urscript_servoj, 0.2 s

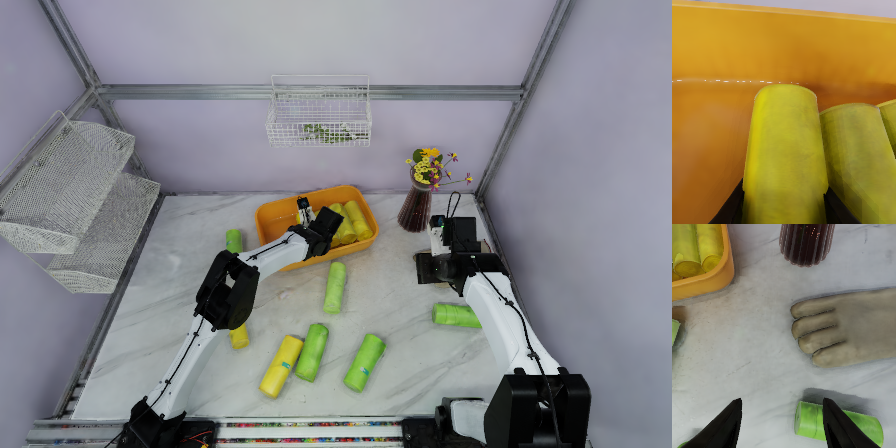R joints 0 74 59 -41 -2 -4, 336 -296 167, 55 4 -83, 7 -100 0, 57. L joints -37 149 121 -26 -37 -45, 552 18 33, 73 20 -65, 32 -94 7, 42. Camera -114 -58 883, 63 -1 -77, -1 -100 0
servoj([-0.0062, 1.2863, 1.0226, -0.7071, -0.0363, -0.0690]) # right
rq_move(100) # right
servoj([-0.6425, 2.5986, 2.1186, -0.4604, -0.6466, -0.7873]) # left
rq_move(140) # left

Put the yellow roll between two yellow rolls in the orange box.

rq_move(98) # right
servoj([-0.6467, 2.5996, 2.1155, -0.4665, -0.6432, -0.7880]) # left
rq_move(213) # left
